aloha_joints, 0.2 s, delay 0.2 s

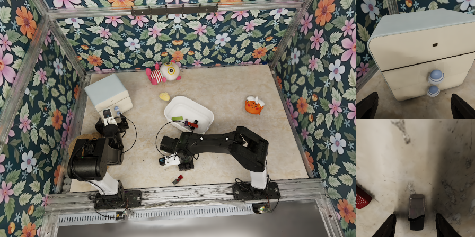R joints 66 110 72 -52 1 -28, 143 1 19, -1 -2 -100, 100 6 -1, 48. L joints -1 93 14 65 -18 -1, 371 351 101, 93 29 -23, 28 -96 -8, 92. Camera -151 41 994, 49 -2 -87, -6 -100 -1
[-0.009, 1.624, 0.252, 1.141, -0.314, -0.016, 1.00, 1.151, 1.913, 1.261, -0.909, 0.016, -0.481, 0.52]

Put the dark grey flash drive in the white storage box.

[-0.009, 1.624, 0.252, 1.141, -0.314, -0.016, 1.00, 1.149, 1.920, 1.248, -0.879, 0.013, -0.477, 0.52]
